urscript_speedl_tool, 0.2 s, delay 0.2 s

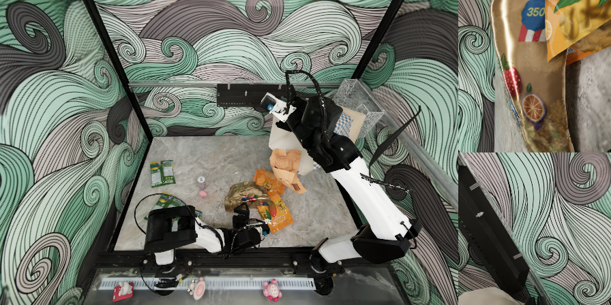R 176 340 515, -19 3 98, 47 -87 12, 3. L 73 810 341, 27 38 88, 6 91 -41, 92. Camera 887, 0 76 65, 100 0 0

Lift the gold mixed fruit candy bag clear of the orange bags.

speedl(in_tool([0.000, 0.000, 0.000, 0.00, 0.00, 0.00]), a=5) # right
rq_move(255) # right
speedl(in_tool([0.002, 0.002, 0.121, 0.01, 0.01, -0.03]), a=5) # left
rq_move(13) # left
